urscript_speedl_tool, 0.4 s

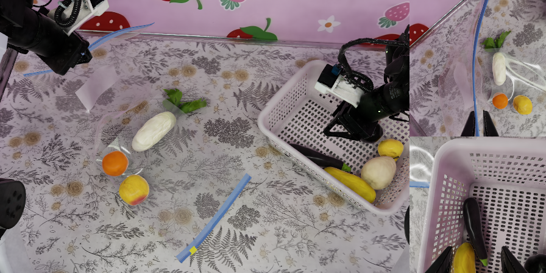R 288 685 406, -44 89 15, 53 12 84, 51. L -205 527 447, 31 87 39, 72 5 -69, 8. Camera 839, 2 88 48, 100 -2 0

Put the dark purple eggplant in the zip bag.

speedl(in_tool([-0.033, 0.014, -0.016, 0.03, 0.00, -0.18]), a=5) # right
rq_move(120) # right
speedl(in_tool([0.000, 0.000, 0.000, 0.00, 0.00, 0.00]), a=5) # left
rq_move(255) # left
